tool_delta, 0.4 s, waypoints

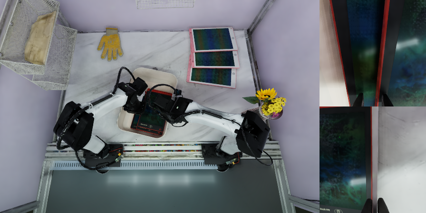R 41 829 221, -9 97 23, 96 14 -23, 5. L -121 876 246, 13 99 -9, 97 -15 -21, 20. Camera 911, -1 95 30, 100 1 0

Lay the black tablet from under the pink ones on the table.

R498501515499500500496 L506536501479502502501
